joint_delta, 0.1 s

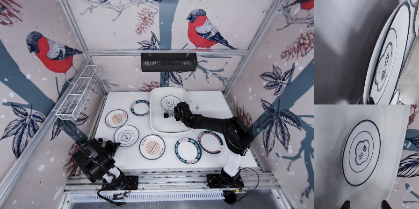R joints 35 107 65 9 19 -78, 449 -56 119, 82 18 -55, 54 10 84, 34. L joints 49 84 22 -18 55 -13, 226 351 26, 66 -47 -59, 49 -32 81, 5. Camera -132 99 868, 65 -2 -76, -2 -100 0

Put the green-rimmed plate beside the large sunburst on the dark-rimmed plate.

R567351393388565562501 L453388564387495429495
